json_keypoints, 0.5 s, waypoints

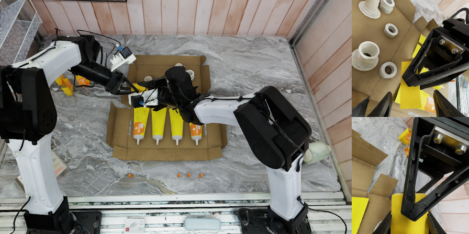R 413 103 87, 45 81 -38, 65 0 76, 42. L 411 130 95, -10 -82 -56, -72 -32 61, 56. Camera -5 8 702, 45 -3 -89, -2 -100 3
{"right": {"points": [359.5, 5.4, 132.4, 393.3, 102.6, 63.3, 433.3, 102.6, 110.7]}, "left": {"points": [423.1, 228.3, 161.9, 382.9, 117.3, 118.0, 438.1, 142.2, 71.3]}}

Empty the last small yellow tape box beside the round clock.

{"right": {"points": [359.5, 5.5, 132.6, 393.6, 102.9, 64.1, 432.7, 102.8, 110.6]}, "left": {"points": [423.7, 228.7, 163.2, 395.8, 123.5, 108.1, 427.4, 137.9, 81.9]}}
